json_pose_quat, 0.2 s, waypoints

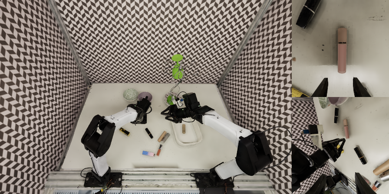R 312 -43 171, 20 79 -58, -16 -56 -81, 49. L 344 118 55, 35 1 -94, 0 -100 -1, 38. Camera -115 70 877, 63 0 -78, 0 -100 0
{"right": {"position": [0.312, -0.043, 0.171], "rotation": [0.455, -0.881, 0.121, -0.053], "gripper": 0.049}, "left": {"position": [0.344, 0.118, 0.055], "rotation": [0.006, -0.984, 0.003, -0.176], "gripper": 0.038}}

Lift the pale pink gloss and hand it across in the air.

{"left": {"position": [0.356, 0.115, 0.033], "rotation": [0.005, -0.984, 0.007, -0.180], "gripper": 0.039}}
